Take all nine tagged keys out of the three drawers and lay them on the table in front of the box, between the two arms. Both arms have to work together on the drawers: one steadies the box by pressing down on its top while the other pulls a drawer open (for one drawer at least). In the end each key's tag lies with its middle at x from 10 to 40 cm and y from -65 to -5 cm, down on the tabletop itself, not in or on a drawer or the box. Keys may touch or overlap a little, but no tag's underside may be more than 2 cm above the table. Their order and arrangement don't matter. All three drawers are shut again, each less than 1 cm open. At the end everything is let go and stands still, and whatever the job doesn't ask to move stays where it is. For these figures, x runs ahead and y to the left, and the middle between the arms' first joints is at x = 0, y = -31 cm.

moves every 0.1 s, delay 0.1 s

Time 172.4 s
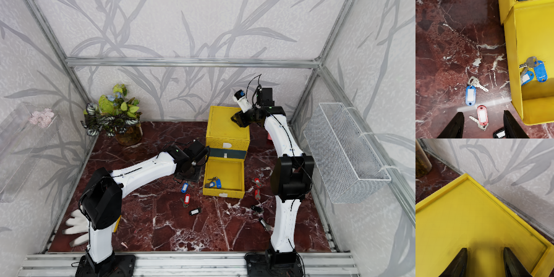C550 R532667420449564558575500566045 L487697358508595532598498479048

R504512498496502498500 L535490496510493501500
R503512498496502498500 L536496498509493501500
R503512498496502498500 L537498496509493501500
R503512498496502498500 L537496497510493501500
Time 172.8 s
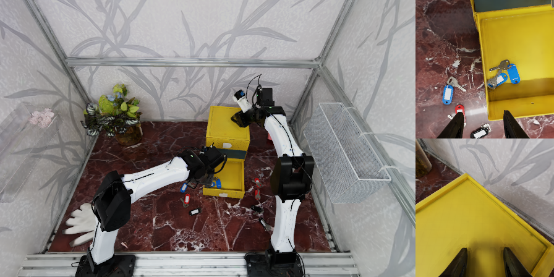C550 R532667420449564558575500566045 L500696356507592538599499483048

R504512498496502498500 L535494498510493500500
R504512498495502498500 L523494499509494500500
R504512498495502498500 L517494500508495501500
R503512498496502498500 L514494500507495501500
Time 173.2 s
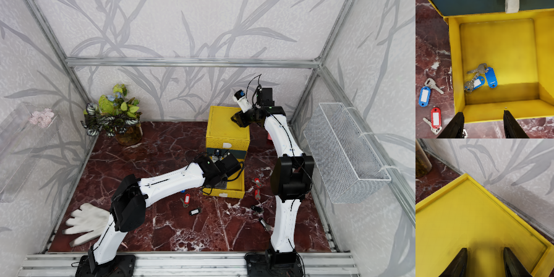C550 R532667420449564558575500566045 L510696353507590544599499486048

R503512498496502498500 L516494501507496501500
R503512498495502498500 L513495501506497501500
R504512498495502498500 L511496498506498502500
R504512498496502498500 L509496499505498502500
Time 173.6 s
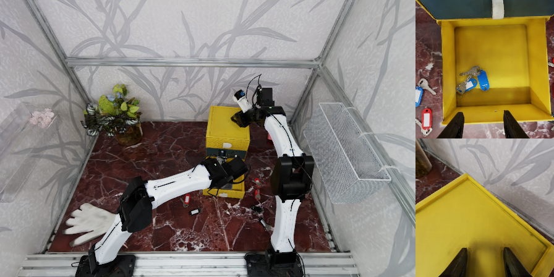C550 R532667420449564558575500566045 L515696354506588547599499489048

R503512498496502498500 L508496500505498502500
R503512498496502498500 L508496501505498502500
R503512498496502498500 L507496500505498502500
R504512498495502498500 L507496499505499502500
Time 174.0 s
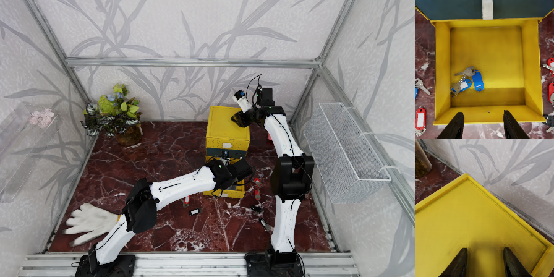C550 R532667420449564558575500566045 L518696354505587549600499491048

R504512498496502498500 L504496499505499502500
R504512498496502498500 L501496500504499502500
R503512498496502498500 L500496501504499501500
R503512498496502498500 L500496502504500501500
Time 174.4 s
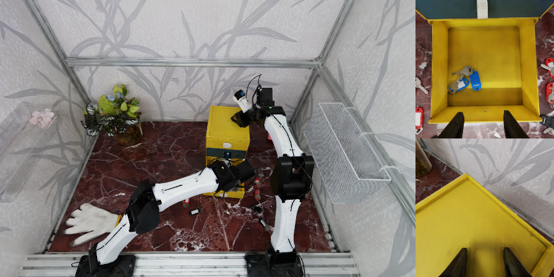C550 R532667420449564558575500566045 L519696353505587549600500491048

R503512498495502498500 L500496502504500501500
R504512498495502498500 L500496502504500501500
R504512498496502498500 L501496502503500501500
R504512498496502498500 L501497501
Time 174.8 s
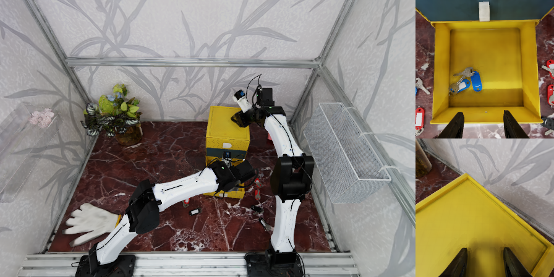C550 R532667420449564558575500566045 L519696353504586551600501492048

R503512498496502498500 L501497501
R503512498496502498500 L501498501
R503512498495502498500 L501499500
R504512498496502498500 L502499500
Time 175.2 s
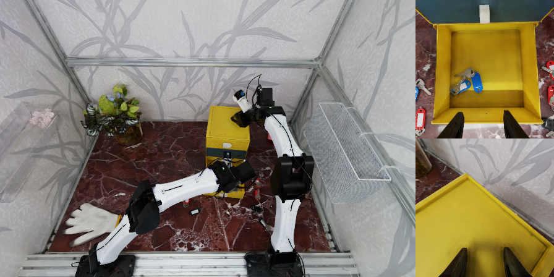C550 R532667420449564558575500566045 L519695354503585552600501492048

R504512498496502498500
R502497500496502498500 L491499492505502499516
R500482502495502498500 L480501484509504499516
R499468504496502499500 L471498476512505498509
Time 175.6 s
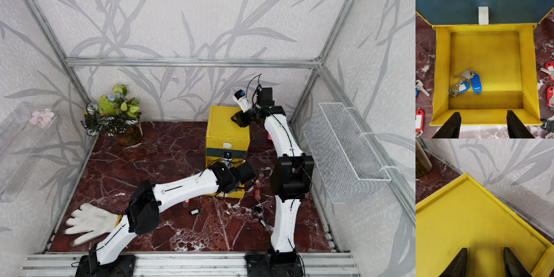C550 R532667420450566555575502566045 L515700351501585553599505491063

R500470503 L486481487512504493500
R501464489503498498500 L492471492516504488500
R501457476506494498500 L487475490518505488500
R501452471507491498500 L476485484517505492500
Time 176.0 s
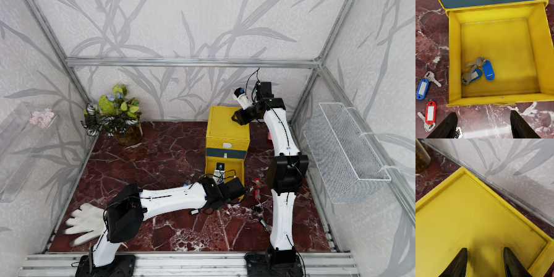C550 R533666419452572549576506565045 L509698345506579561599504486064

R501454461508488498500 L477485482517505493500
R500456457510485498500 L482482485518505491500
R500458454512483499500 L479482484519505491500
R499457470514487500500 L485483491515503492500
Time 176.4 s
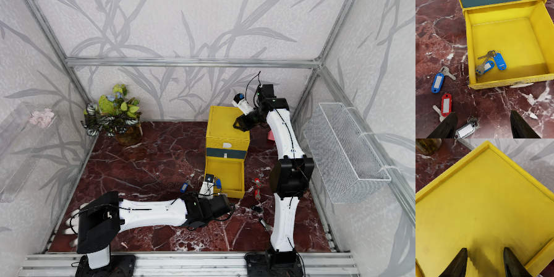C550 R534666403451579536569510572045 L498698336512568572598504479064

R498460474516486501500 L485483491514503492500
R498463474516485501500 L483484489515503492500
R499465466516483500500 L473488483516504493500
R498465475515486500500 L481488487513503494500
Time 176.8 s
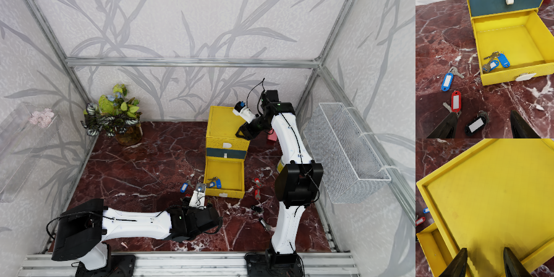C550 R535666392448579531560509580045 L492697330518558579597504475064

R498472473514485499500 L492486496509501494500
R498478474514483499500 L500486502506500494500
R499483468513482499500 L499490503503500496500
R499495467511481498500 L497493502502500497500
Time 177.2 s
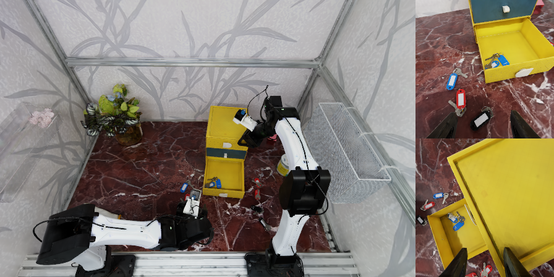C550 R535667382446580525548505588045 L491695329521552583596502473064

R500506467508481498500 L496494501
R500516467504481497500 L496495501
R500529470500482496500 L496496500
R501541471495483494500 L498498501
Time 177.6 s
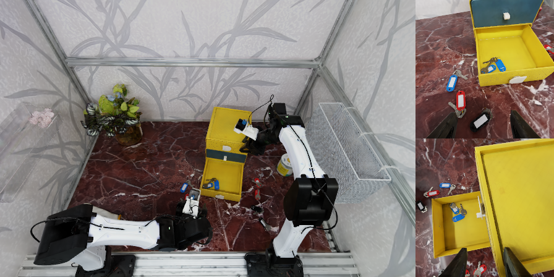C550 R536667377442577526531492595045 L491694329523551583596501473064

R501551470491485492500 L498500501
R501553469486488492500
R500560467482490491500
R500563464478491491500
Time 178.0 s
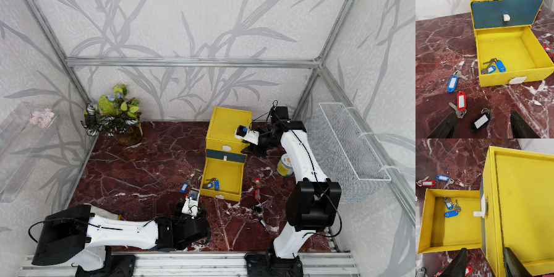C550 R537668377441575530519477595046 L490694329523551583596501473064

R499562462475493492500
R499561460472496492500
R498561460470498492500
R498561460470499492500
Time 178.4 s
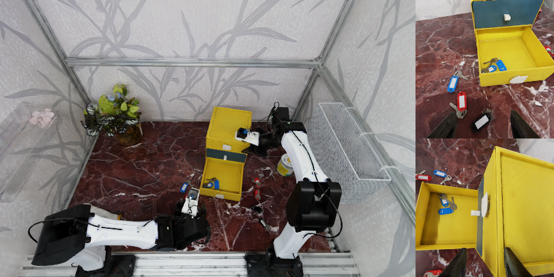C550 R537669378440574531515472595046 L490694329523551583596501473064

R498561460470499492500
R498561460470499492500
R498560460469499492500
R498561460469499492500
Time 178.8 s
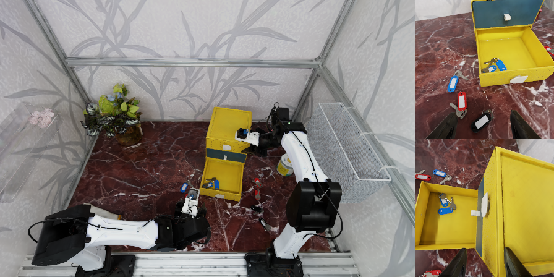C550 R537669378440573532515471595046 L490694329523551583596501473064

R498561460469499492500
R498561460469499492500
R498561460469499492500
R498561460469499492500
R498560460469499492500
R500500500500500500500
hold
R499498500
R499503500
R499503500
R499503500
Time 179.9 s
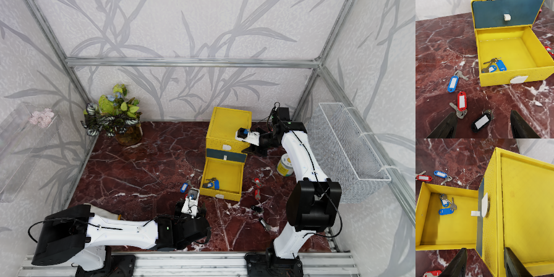C550 R537669378439573531515472595046 L490694329523551583596501473064

R499503500
R499503500
R499497500
R499490501
R499482501
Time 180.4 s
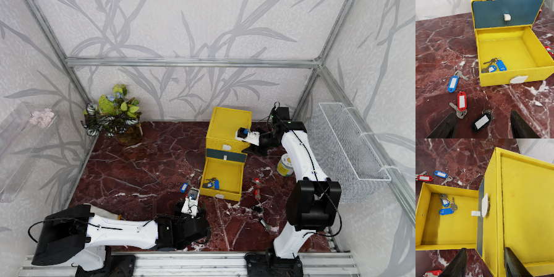C550 R537669378439574529515474595046 L490694329523551583596501473064

R499475501
R498474489501500498500
R497473478501500497500
R496476464500500497500
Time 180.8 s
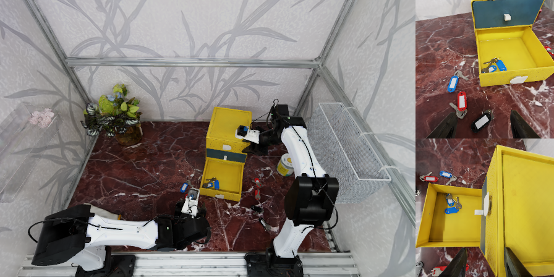C550 R537668377441576525515480597046 L490694329523551583596501473064

R495478452498500496500
R496478460
R494490465498500498500
R494503472497500498500
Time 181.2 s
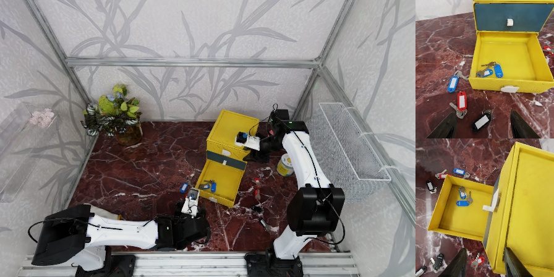C550 R537668365444580519514487598046 L490694329523551583596501473064

R494503480
R495517486496500497500
R496531491492500496500
R496535492491500495500
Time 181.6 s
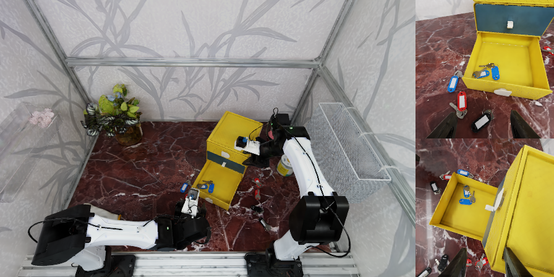C550 R536668363443579522515483597046 L490694329523551583596501473064

R495547494488500495500
R495555494486499494500
R495563491482499494500
R497563488481500492500
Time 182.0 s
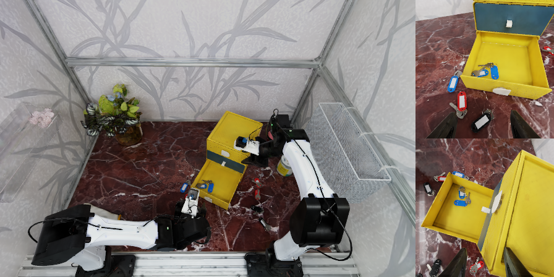C550 R535668365440575526515478596046 L490694329523551583596501473064

R500569487479500489500
R500500500500500500500
R500500500500500500500
R501497498
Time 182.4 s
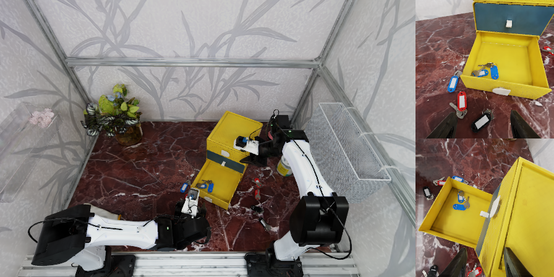C550 R534668366437573526515478597046 L490694329523551583596501473064

R501502498497500498500
R501502498498500498500
R501502498
R501502498
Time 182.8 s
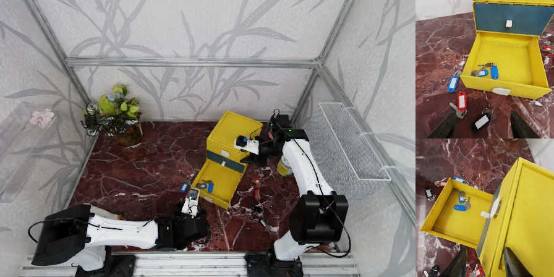C550 R534668366437573525514479597046 L490694329523551583596501473064

R501502498
R502502503
R503502508
R504502513
R504503518
R505503522502501496500
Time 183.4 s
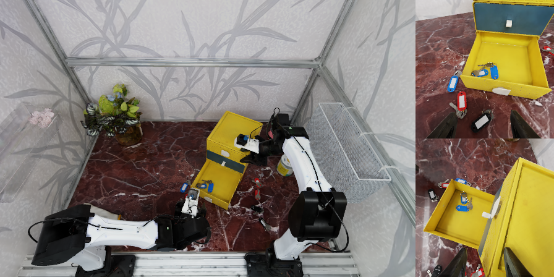C550 R534668366435573521514484598046 L490694329523551583596501473064

R507504524504501496500
R508504524505501495500
R509504524506502494500
R508505525506502494500
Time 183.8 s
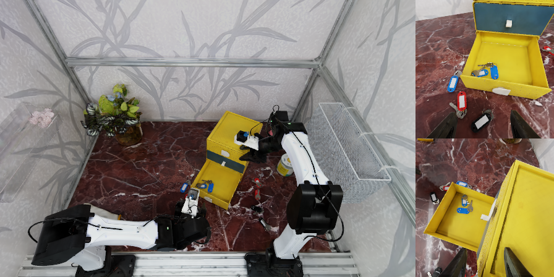C550 R533668368433572518513487598046 L490694329523551583596501473064

R509505527507502493500
R510505527507502493500
R510505524508502493500
R510505522508502493500
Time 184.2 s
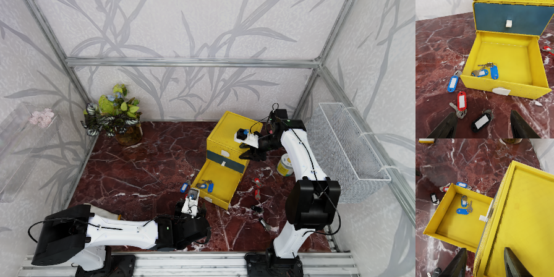C550 R533668370433572517513489599046 L490694329523551583596501473064

R509505520508502493500
R509505520508502493500
R509505521508502493500
R509505521508502493500
R509505521508502493500
R509505521509502493500
R509505521509502493500
R509505521508502493500
R509505520508502493500
R509505520508502493500
R509505521508502493500
R500500500500500500500
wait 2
R501501502
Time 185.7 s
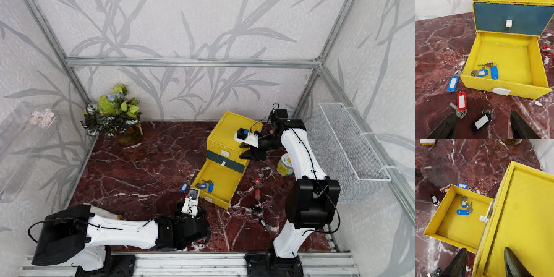C550 R533667370432571516513490599046 L490694329523551583596501473064

R502501502
R503501502
R503501502
R502490502
R502480502
R502470502502501497500
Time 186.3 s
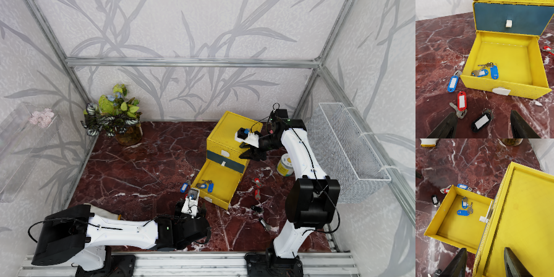C550 R533667370432571515513493599046 L490694329523551583596501473064

R501461502504500497500
R500452505508500499500
R497444508512500501500
R496452509514500502500
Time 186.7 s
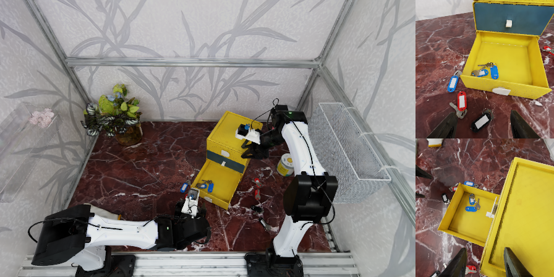C550 R535662368435575509514501599046 L490694329523551583596501473064

R496463508513499502500
R496472509513499502500
R496473512514499502500
R496472514517499502500
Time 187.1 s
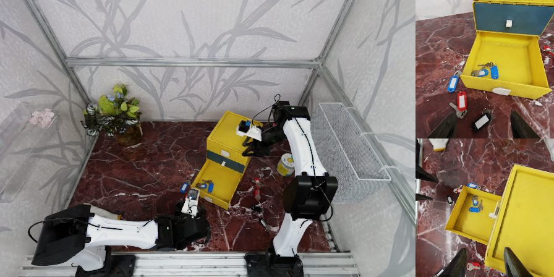C550 R535660366435576506514504599046 L490694329523551583596501473064

R495471515518499502500
R495474514517499502500
R496478510514499502500
R496482506511500502500
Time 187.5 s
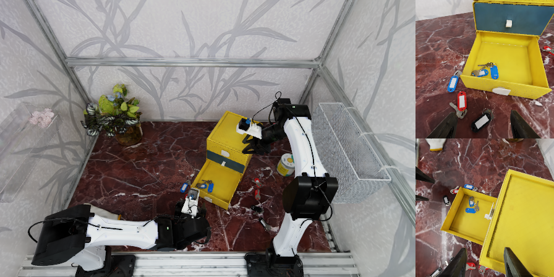C550 R535656369435575512514496599046 L490694329523551583596501473064

R497487503507500502500
R497493502503500502500
R498500501
R499503501
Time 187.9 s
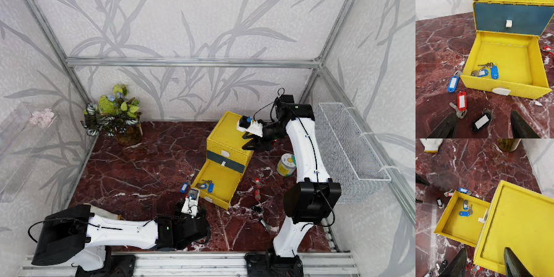C550 R534652370434573518514488598046 L490694329523551583596501473064

R500503501
R500504500
R500504500
R500504500
R501504500
R501504500
R501503500
R500503500
R502503495500504501460 L499485503499503500460
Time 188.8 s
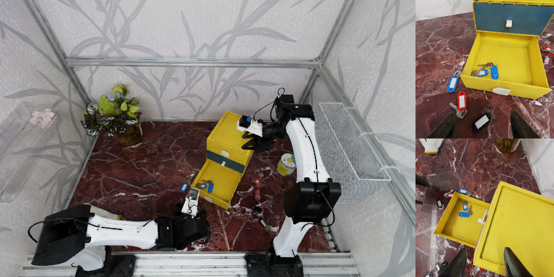C550 R534652370433573517514489598046 L490694329523551583596501473064

R503502489502509503460 L497471506499507501460
R505499484505513505475 L497457509498510501460
R504488490508511504500 L500466506499509501475
R504481494512512504500 L504467504499511503488
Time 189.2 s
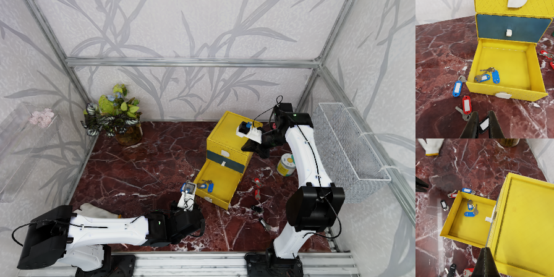C550 R533656364433572520522494597000 L488684332527551582595498469000

R506485496511514505500 L503468504498512505500
R508493491508516506500 L502459506497514504500
R508490496508513504500 L503464504498511502500
R507487498510513505500 L505464505498512502500
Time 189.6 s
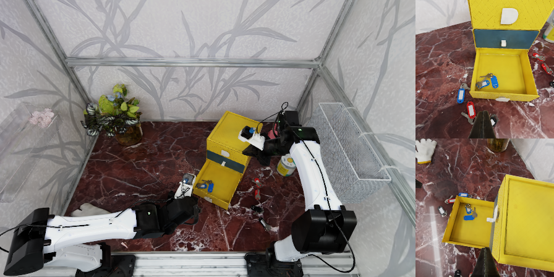C550 R534655359433568531534490594000 L487673334534553578592499461000

R507489497510514505500 L505468506498514504500
R509493492509516506500 L503462510497515504500
R509490492510518505500 L508458517498517503500
R509490495511519505500 L513460522497518502500
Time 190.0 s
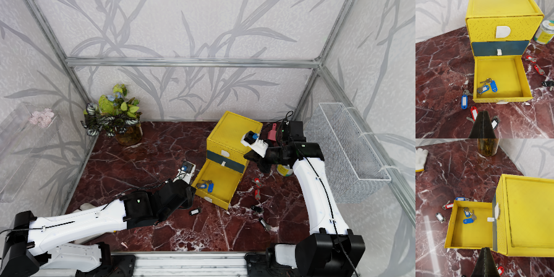C550 R534655355434562542545489588000 L486663339539556573588501452000

R509492498510520504500 L516467525497519503500
R509495500510520503500 L522483528496520504500
R509497502510521503500 L526495530496520505500
R507498502510521503500 L529500532496520504500
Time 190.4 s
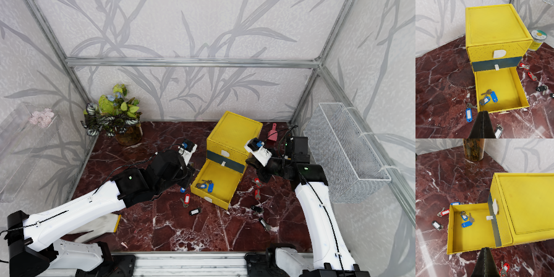C550 R536657351439557555560488579000 L489654350547559566581501442000

R506498504510522503500 L530500534497519503500
R507498506510522503500 L531497535498518501500
R507498508510523503500 L531496536499517500500
R509494510509519502500 L525497523500514499500
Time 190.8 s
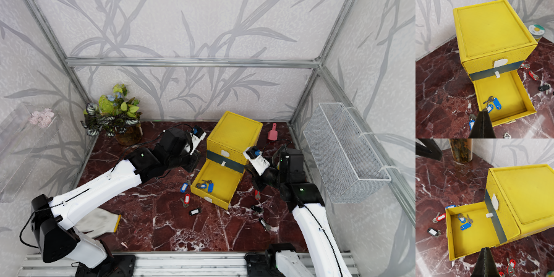C550 R534661347447554565572489569000 L495655363552563557573501432000

R509495511509520501500 L524498523500514500500
R509497512510521502500 L524499526499514500500
R506502509510522502500 L528497538499514499500
R509496510510519502500 L521500527499511499500
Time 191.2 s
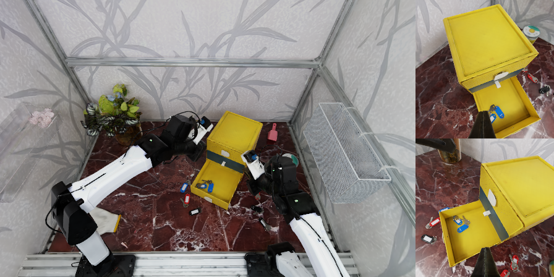C550 R533666346455554571580489560000 L501654373557564551566500425000

R510493512511521502500 L522507523499510500500
R510493513512523503500 L525509522499510500500
R506499510511523504500 L531509532500510500500
R508501511511526505500 L530516536499507500500
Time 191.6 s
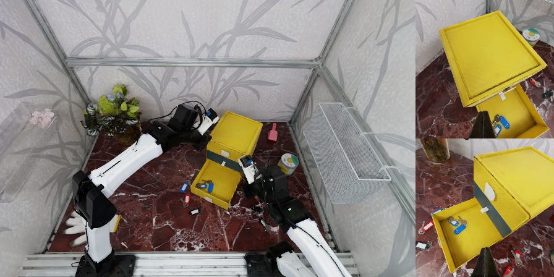C550 R531671346463553576586488550000 L507655381560565546561500421000

R510500512512529505500 L529523533499505500500
R511496512513528505500 L525523524499504500500
R511498512513531506500 L517520513499504500500
R511500512514534508500 L509516504500504499500
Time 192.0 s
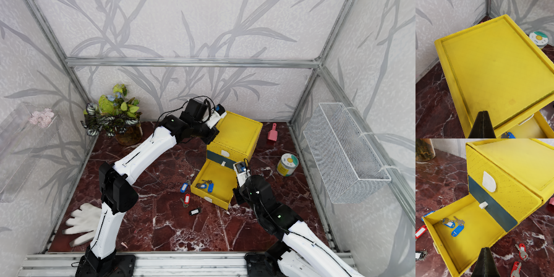C550 R529676345477551583593486534000 L513662390560567544560500420000

R509506512514536508500 L505512500501503498500
R510508512514537509500 L504513500501503498500
R512507517515538510500 L503503501503503496500
R500500500500500500500 L500500500500500500500
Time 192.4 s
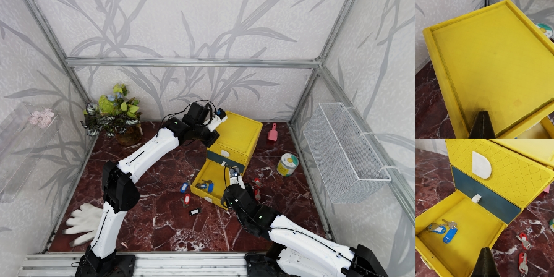C550 R527687346499550586598484510000 L513667390560568543559499419000

R500500500500500500500
R499492498502497501500
R501496503503503500500 L502502502
R503495504503503500500 L503502503
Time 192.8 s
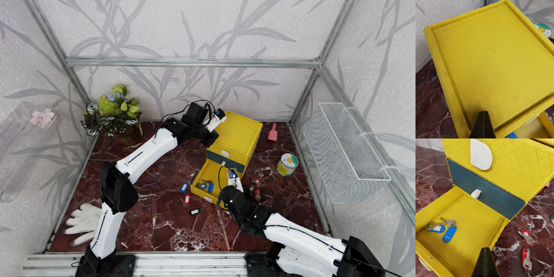C550 R526690345498554584598483513000 L512666389559569542559499419000

R503490504505503502500 L504502504
R503489504506503502500 L504502504
R503488505506503502500 L503503503
R503489504506503502500 L502502502
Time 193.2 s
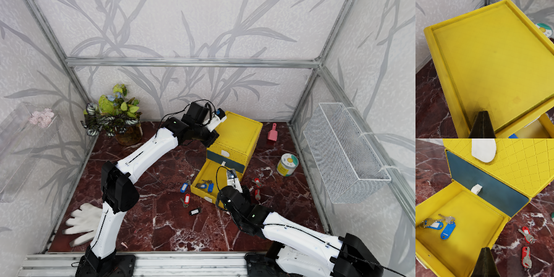C550 R526690345498554584598483513000 L512666389559569542559499419000

R503490504505503502500 L502500501
R502493503504502501500
R502497502
hold
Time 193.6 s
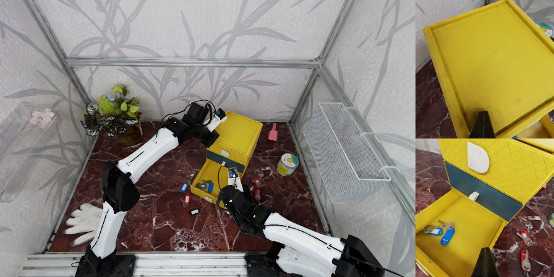C550 R527687346499550587598485510000 L512667390559569542559499419000

hold
R501502499
hold
hold
